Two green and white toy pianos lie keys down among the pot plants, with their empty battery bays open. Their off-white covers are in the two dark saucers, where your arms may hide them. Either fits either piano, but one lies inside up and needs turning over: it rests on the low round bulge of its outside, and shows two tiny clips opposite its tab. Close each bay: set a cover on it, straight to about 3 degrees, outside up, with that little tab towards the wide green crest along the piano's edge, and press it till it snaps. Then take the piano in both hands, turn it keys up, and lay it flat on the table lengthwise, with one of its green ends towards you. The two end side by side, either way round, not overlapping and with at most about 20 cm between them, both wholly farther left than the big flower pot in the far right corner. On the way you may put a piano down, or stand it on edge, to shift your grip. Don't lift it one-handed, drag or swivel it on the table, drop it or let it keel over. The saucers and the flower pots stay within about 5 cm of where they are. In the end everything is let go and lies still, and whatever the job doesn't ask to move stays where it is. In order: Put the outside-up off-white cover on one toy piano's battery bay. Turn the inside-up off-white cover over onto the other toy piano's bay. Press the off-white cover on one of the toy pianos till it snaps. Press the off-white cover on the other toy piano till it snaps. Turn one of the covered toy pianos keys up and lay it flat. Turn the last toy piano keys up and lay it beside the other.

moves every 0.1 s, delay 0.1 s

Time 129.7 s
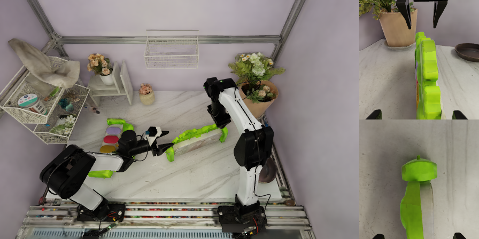C554 R547681377518598509535502406060 L490683357593509537536505407060

R498498503 L499502499
R499498502 L499502499
L499502500
hold
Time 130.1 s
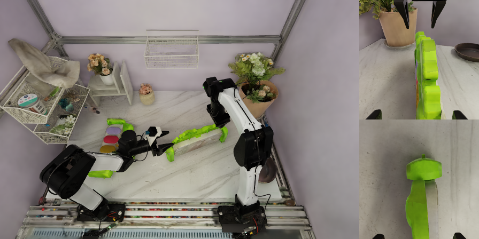C554 R546681378518598510535504406060 L490683357593510537536504407060

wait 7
R496502500501497501500 L506500497500496500500
R492505501502494501500 L511500494500492500500
R493511501502494501500 L520500498500493500500
R495514502502496501500 L524499506501494499500
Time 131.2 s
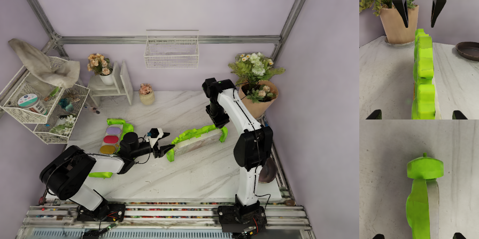C554 R545682377518598511538503408060 L492685355592511539538503408060

R500516502501498501500 L526498516502496499500
R502517501 L531498520502497499500
R502510501501500501496 L523494515503498498500
R502503502 L514494510503499498500
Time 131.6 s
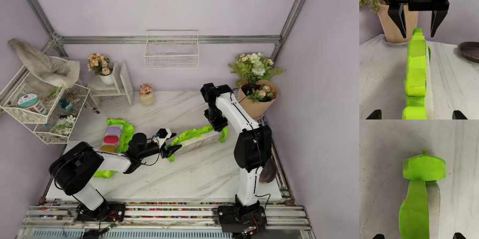C554 R545689376518598509541501409060 L500686357590513541541503409060

R501497504503501502486 L506495506502499498485
R502497503502501502488 L505495506502499498485
R502497502502501502460 L505495506502500498460
R502497501501501502463 L505495505502500498462
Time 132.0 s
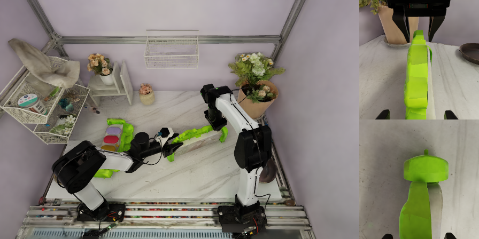C554 R545689377518598510542502409037 L501686357590513542542503409039

R501498500501500501480 L504495504502500498478
R499498500501500501487 L503496502502500498487
R499498500501500501487 L502496502501500499487
R499498500501500501487 L502496501501500499487
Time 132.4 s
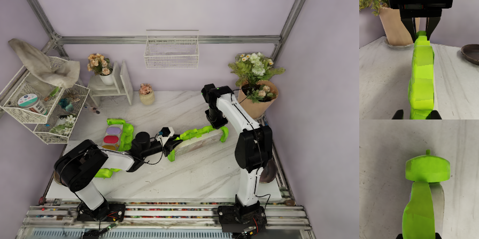C554 R546689377518598511541502409023 L502686358590512542542504409022

R499498500 L501496501
R498498500 L501496501
R498498500 L501496501
R498498500 L501496501
R498498500 L501496501
R498499500 L501496501
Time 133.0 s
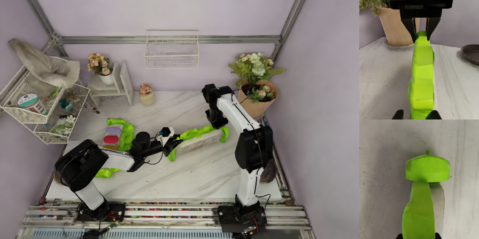C554 R546689377518598511541503409023 L502686358590512542542504409022

L500497501
L500497500
L500498500
L500498500
L500498500
L500498500
L500498500
L500498500
L500498500
L500498500
L500498500
R501491496498500500490 L498496501498499502490
R502481493497500499490 L497495501497498505490
R494470507504497502490 L492483507502493506490
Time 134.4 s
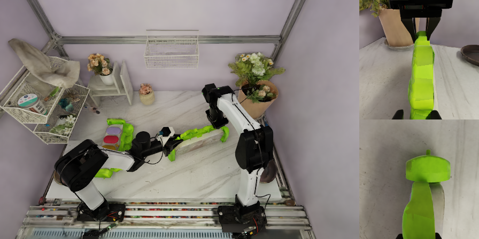C554 R546687377518598511541503409023 L502684358590511542541505409022

R487466521510494505490 L487476514507487507490
R472471524515487509490 L478484508512481511490
R461477523519482511490 L470491501515476514490
R452481520521479514490 L466495494518473516490
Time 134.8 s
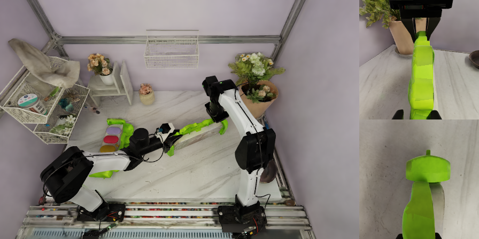C554 R542677382511596524549515414023 L500674358585511552550517415022

R447480519524477516490 L464496492520471518490
R446480522524476519490 L466496494521470519490
R444481523524475521490 L467497497521469520490
R443483524524474523490 L469499499521469521490
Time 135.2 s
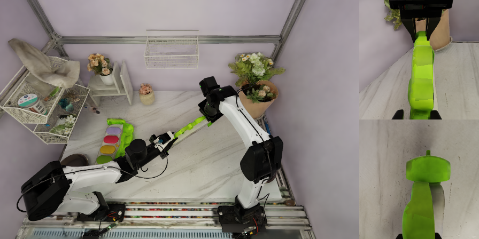C554 R531674383494591541561535429023 L495670352572510568561537430022

R441484524524473525490 L470500500520469521490
R442485523523472526490 L472501501520470522490
R442484522522472528490 L474502502519470522490
R445486522521472529490 L479505505518471522490
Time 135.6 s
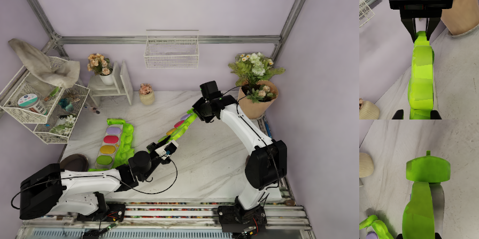C554 R519674388467579551566558452023 L491670348553509585565559453022

R448488520520471529490 L482508506516472523490
R451492520518471531490 L486511508514473524490
R451495520516470532490 L489515510512473525490
R454505520514470533490 L492524513510474527490
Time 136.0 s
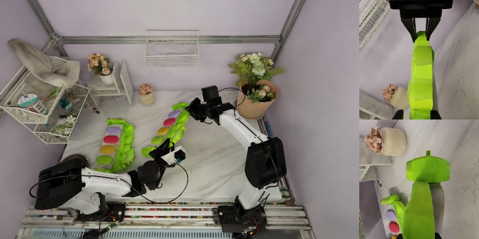C554 R508676392441562551560577476023 L491674348531505595559578477022

R457511519512470533490 L495529514508475527490
R465522518508473530490 L500535516505478526490
R473530517504476527490 L505539516503481525490
R483532514502483521490 L507537514502486519490
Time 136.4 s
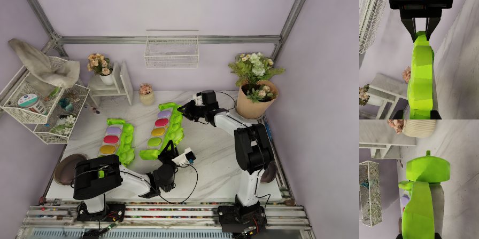C554 R498686399417542538543590494023 L492684352507503600541591494022

R490531513500488516490 L509533513501490514490
R493524508500492511490 L504526509501495510490
R495520505499495508490 L501523507501498507490
R497519503498497506490 L498521505500500506490
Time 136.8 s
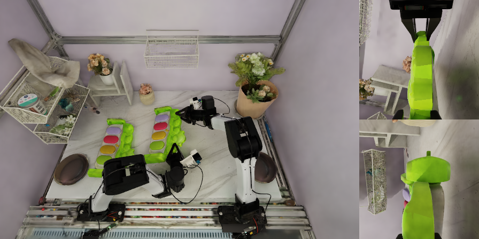C554 R495698402409531528532595499023 L495696354495502600531595499022

R498520502498498505490 L498522505500501505490
R498521501497498505490 L498522504499501506490
R499522500496498505490 L498523504499501507490
R500517500496499504490 L497518503499501507490
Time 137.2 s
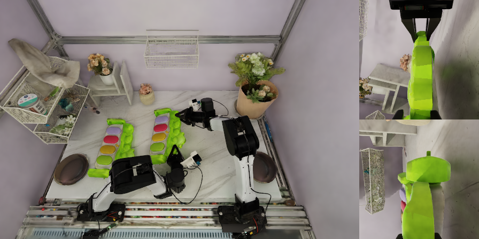C554 R495702402409530528531595500023 L495700355494502600530595500022

R500513499496499504490 L497514503499502506490
R500510499496499504490 L497511503499502506490
R500509499496499504490 L497510503499502506490
R500509499496499504490 L497510503499502506490
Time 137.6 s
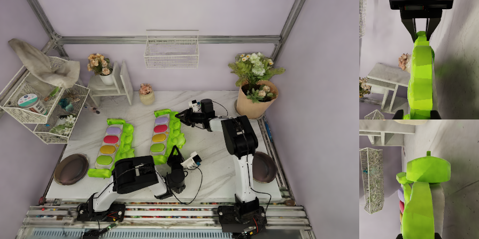C554 R495703402409530528531595500023 L495701355494502600530595500022

R500509499496499504490 L497510503499502506490
R500508499496499503490 L497509503499502506490
R501507498496499502490 L498508502499502505490
R501506497496499501490 L499507501499502504490
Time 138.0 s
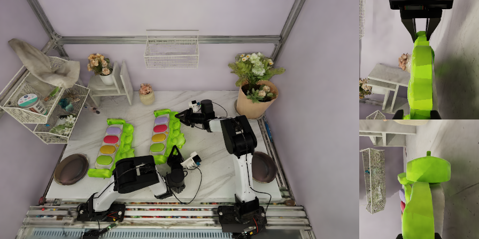C554 R495704403408527528529596500023 L495702355494502600527596500022

R501505497496499501490 L499506500499502503490
R501505496497499500490 L499506500499501503490
R501504496497499500490 L500505500
R501504497 L500505500
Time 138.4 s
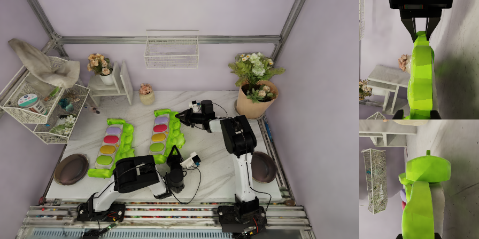C554 R495704403408527527528596499023 L495703355495502600526596499022

R500504497 L500504500
R500504497 L500504500
R499503497 L500504500
R499504497 L500504500
R499503497 L500504500
R499503497 L500503500
R499503497 L500503500
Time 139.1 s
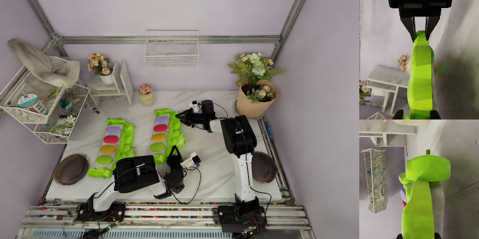C554 R495704403408527527527596498023 L495703355495502600526597499022

R499503497 L500503500
R499503497 L500502500
R499503497 L500502500
R499503497
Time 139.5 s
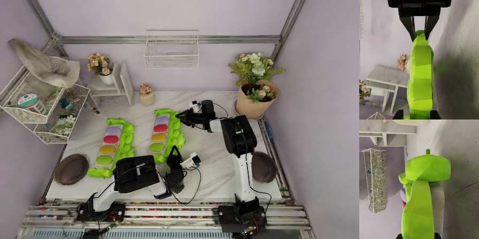C554 R495705403408527527527596499023 L495703355495502600526597499022

R499503498
R499502498
R499502498
R499502498
R499502498
R499502498
R499502498
R499502498
R499502498
R499502498
R499502498
R499502498 L500501500500500501522
R499502498 L499500500500500500522
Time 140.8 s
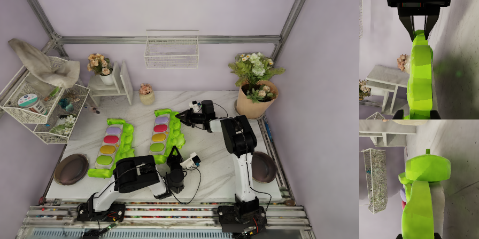C554 R495705403407527526527596499023 L495704355495503600525597498026

L499499499500499499530
R505501508501504498490 L498493496501498496515
R507501512502506498490 L499492490501498496512
R508501513502507498490 L501492484501498496505
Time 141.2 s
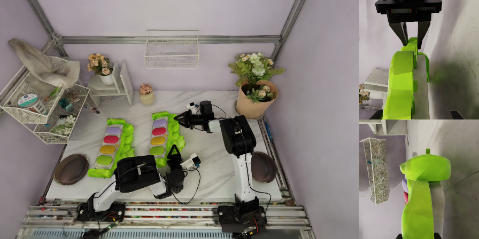C554 R493705399405526520526597497023 L495706356497504600523597497057

R509501514503507497514 L502491477501498496500
R509500515503507497500 L503491471501497496500
R507503513504506495518 L501490471502496496500
R502495514512502496508 L499489473502495496500
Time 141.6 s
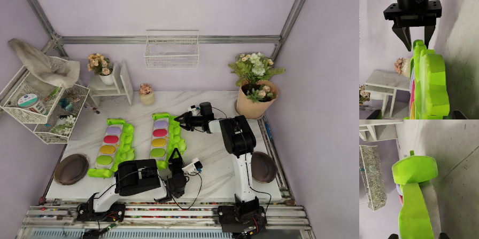C554 R495711398408533521530594483039 L498706349499504600522597496060

R500492514515500496518 L499487478502497495500
R500492516517499495514 L500485480501499494500
R500492517518498495511 L501477483501502494500
R499490518519498496505 L503469485501504493500
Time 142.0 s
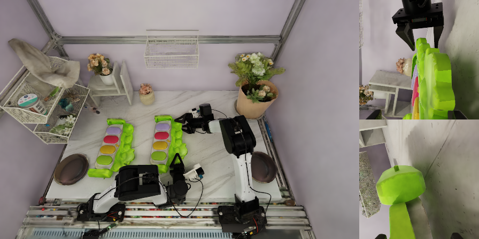C554 R496714398410539521535591478058 L499707343501504600518598496060

R498490518519498496500 L505455487501506491500
R498490518519498497500 L508447489501507489500
R498491518518498496500 L509450491501507490500
R498494517517498496500 L510457491501506490500
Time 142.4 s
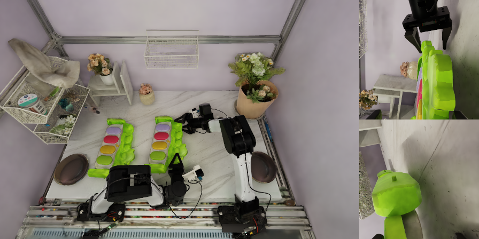C554 R496715398411541521537591479061 L499700342505505600518598495061

R497495517517498496500 L508469491501505492500
R497496517517498496500 L506476491501503492500
R501494516517498496500 L504478492502502491500
R506493515517498497500 L504476493502502490500
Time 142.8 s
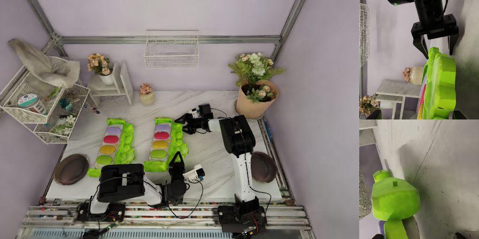C554 R496716398412544520540589480061 L500697341508505600516598493061

R514493512517498498500 L503476493502501489500
R521493510516499498500 L503476493502501488500
R528492506515499498500 L502476494502500488500
R534491505514500497500 L500480497501500490500
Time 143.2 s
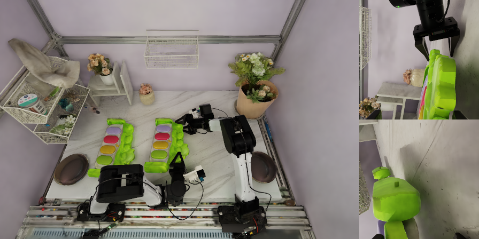C554 R499716396411542519539590483061 L502694339511504599520598494061

R533477506514500497500 L499488500501499493500
R529463507514500497500 L498495502500498497500
R522452507515499497500 L498501503
R514442508517498498500 L498504503
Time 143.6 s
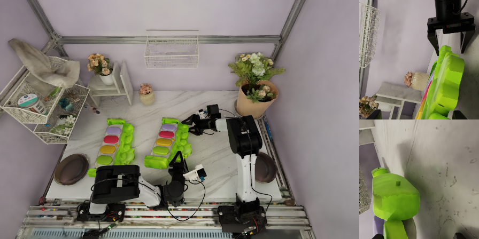C554 R507715395413545520541589478061 L502690339512502599527596494061

R506450509518497499500 L498503502
R502462510518496500500 L499503502
R501473512518496500500 L499503502
R500477512518496500500 L500503501
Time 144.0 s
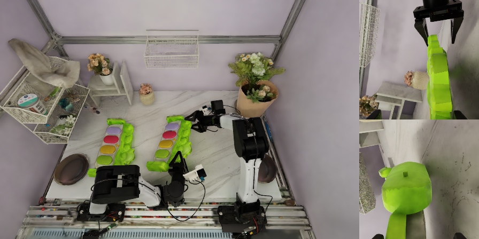C554 R510707395414546521541588478061 L502690338512503599526596494061

R500476512518496500500 L500502501
R500476513518496500500
R499476512517496500500
R498478511516497500500
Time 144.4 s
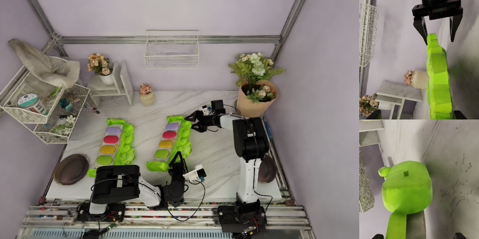C554 R510706395414545522542589483061 L502691339511503599525597494061

R498481509512498500500
R499488507508499501500
R500495505504500500500
R500499502
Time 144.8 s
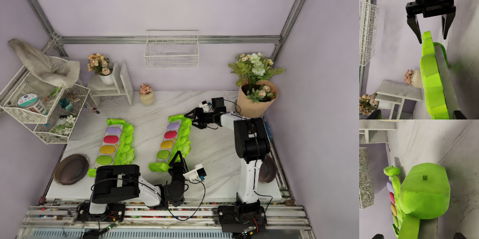C554 R510701397413543524542590492061 L502690339510503599526596495061

hold
hold
hold
R502499496500507498500
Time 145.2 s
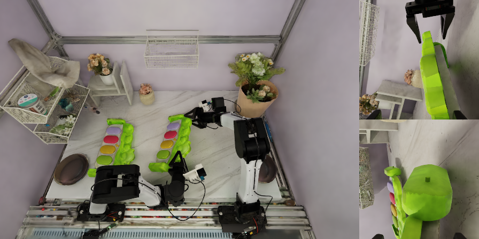C554 R510701398413542525542590494061 L502690339510503599526596495061

R503497492500513496500
R504496484499517494500
R502496481498518494500
R498497477498515494500
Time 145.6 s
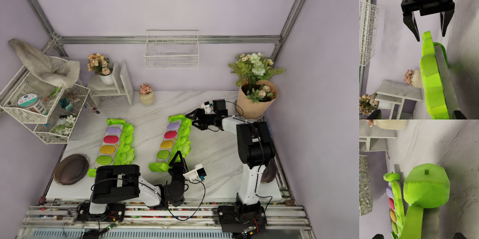C554 R511698393418545536545589490061 L502690339510503599526596495061

R497500474498513495500
R499504483497510496495
R501507492497507497495
R503510500497505498486
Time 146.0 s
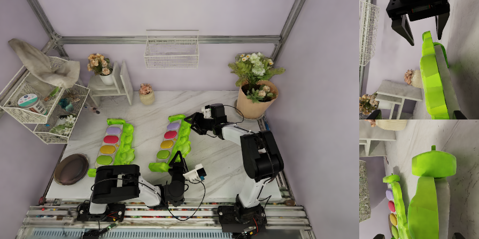C554 R510695387423548542547587488058 L502690339510503599526596495061

R503512499497504499488
R502511498497503499460
R501512497496503499463
R500510497497502499480
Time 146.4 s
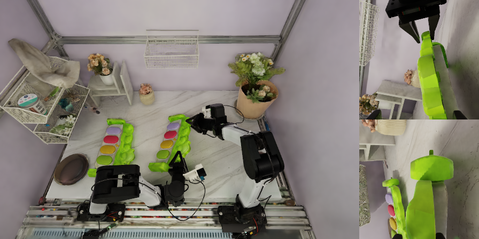C554 R511696388424548544547587486022 L502690339510503599526596495061

R500509498497501499487
R500508497497501499487
R500508497497501499487
R500508497497500499490
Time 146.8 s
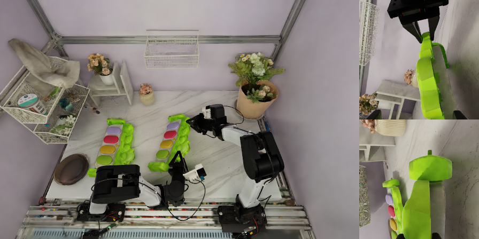C554 R510696388425548545547587486022 L502690339510503599527596495061

R501507497497500499490
R501507497497500499490
R501507497497500499490
R501507497497500499490
R501507497497500499490
R501507497497500499490
R501506497497500499490
R501506497497500499490
R501506497497500499490
R501506497
R501505498
R501505498
R501505498
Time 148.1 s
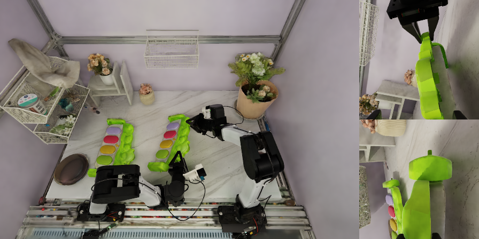C554 R510696388425548545547587486022 L502690339510503599526596495061

R500505498
R500505498
R500505498
R501505498
R501505498
R500505498
R500504498
R500504498
R500504498 L500502501499502494500
R501504498 L501505502498504488500
R501504498 L500507503497505484500
R501504498 L499509504496505483500
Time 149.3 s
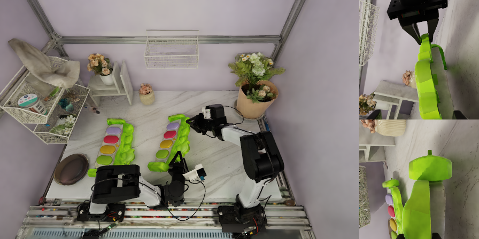C554 R510696388425548545547587486022 L502691339512503599530595493061

R500504498 L498509505496505484500
R500504498 L499510506496506485500
R501504499 L499508513497504489500
R501504499 L500505519498502492500
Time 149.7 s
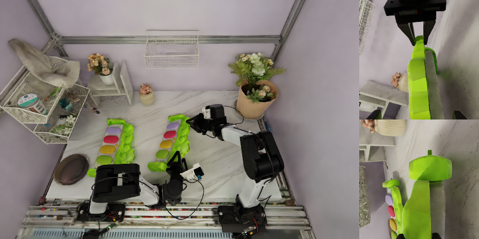C554 R510696388425548545547587486022 L501694341517505598541590489061

R500504499 L501503515499501494495
R500504499 L502501508499501495495
R500504499 L504499502500502495486
R501504499 L504497501500501495489
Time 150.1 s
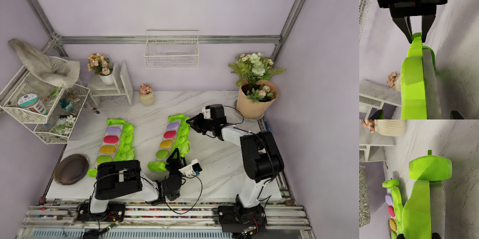C554 R510696388425548545547587486022 L500695345516506598542590488054

R501504499 L504497500500501495460
R501503499 L503497501500501495462
R500504499 L503497501500501495479
R500503499 L503498500500501496488
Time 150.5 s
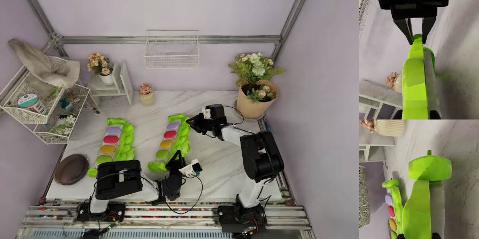C554 R510696388425548545547587486022 L501695345517505598544589488022

R500503499 L503498500500501497488
R500503499 L502499500500501497488
R500503498 L502498500
R500504498 L502499500
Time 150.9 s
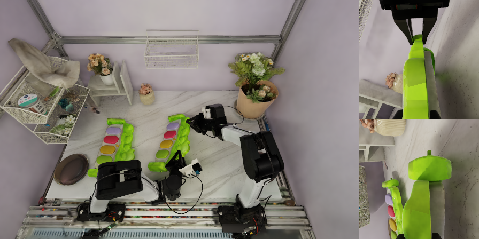C554 R510696388425548545548587486022 L501695345517505598545589488021

R500504498 L502499500
R500503498 L502499500
R500503498 L502499500
R500503498
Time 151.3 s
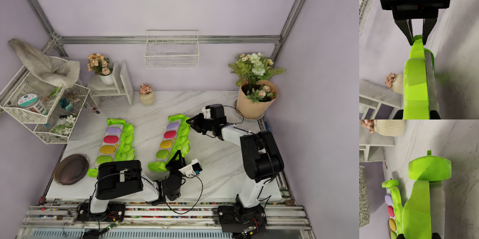C554 R510696388425549545548587486022 L501695345517505598546588488021

R500503498
R500503498
R500503498
R500503498
R500503498
R500503498
R500503498
R498491498500499501490 L498492500500499502490
R497479498500497502490 L496485501500498504490
R490469502504493507490 L494481504502495507490
R484461506507489512490 L492478507503492510490
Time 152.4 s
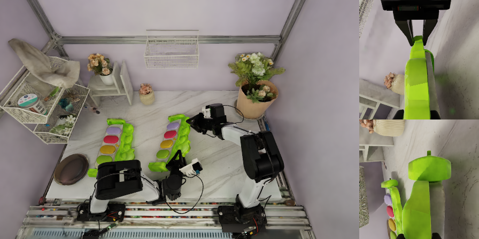C554 R511695388425550544549586485022 L501694345517505598548587487021

R477471515508485517490 L492488515504487516490
R470479523509481522490 L493496523505483521490
R469486528510481522490 L494503526504482521490
R471490527509484520490 L495504526504483518490
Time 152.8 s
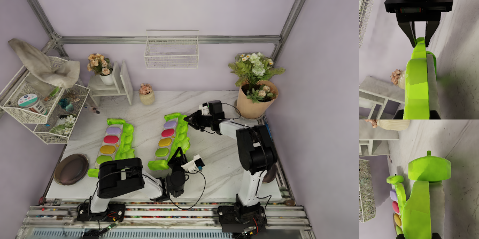C554 R505698395415541534540591490022 L502695351505504600538592494021

R477491520508488515490 L494503518503487513490
R482492514507491512490 L494502512502490508490
R488496506506494509490 L494505505502494506490
R491500503505496506490 L494509502501496504490
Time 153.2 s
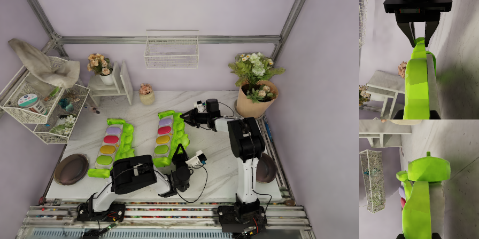C554 R501701400409531528531595495022 L502699356496503600528596499021

R493503500504497504490 L494511500501497503490
R495507499503498503490 L495513499500497503490
R495506498502498503490 L494512499499497502490
R495505498502498502490 L494510499499498502490
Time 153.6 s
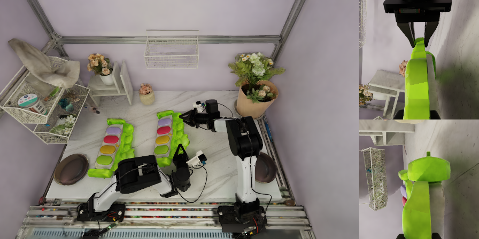C554 R500702400408529527529596497022 L502701356495501600526596500021

R495504497 L493509499499498502490
R496504497 L493508499499498502490
R496503497 L493508499499498502490
R496503497 L493508498499497502490
R496503497 L493508499499497502490
R496503497 L493508499499497502490
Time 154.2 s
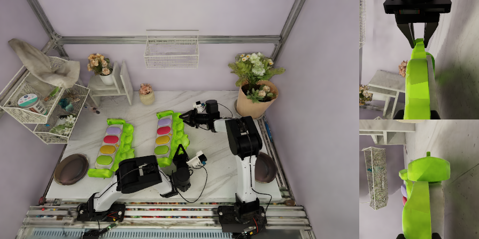C554 R500702400408528527529596497022 L502701356495501600527596500021

R496503497 L493507499499497502490
R496503497 L494507499499498502490
R496503497 L494507499499498502490
R496503497 L494506499499498502490
